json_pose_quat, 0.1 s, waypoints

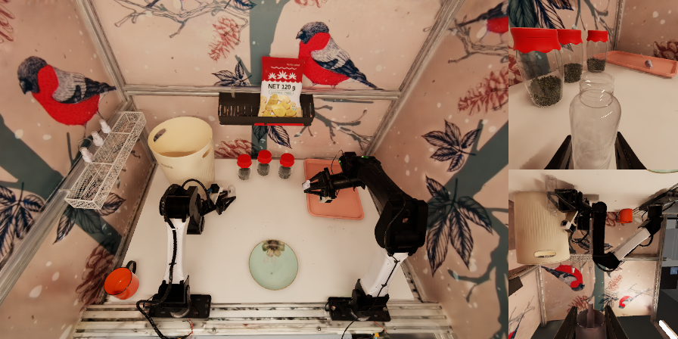R 342 -127 257, -6 96 -27, -100 -6 -1, 24. L 443 170 46, 57 -82 -5, -82 -57 2, 36. Camera -153 78 916, 66 -1 -75, 1 -100 3
{"right": {"position": [0.342, -0.127, 0.257], "rotation": [0.415, -0.583, 0.545, 0.437], "gripper": 0.024}, "left": {"position": [0.443, 0.170, 0.046], "rotation": [0.326, 0.645, -0.331, 0.607], "gripper": 0.036}}

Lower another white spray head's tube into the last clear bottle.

{"right": {"rotation": [0.411, -0.589, 0.544, 0.434], "gripper": 0.010}, "left": {"position": [0.434, 0.140, 0.066], "rotation": [0.326, 0.639, -0.337, 0.610], "gripper": 0.014}}
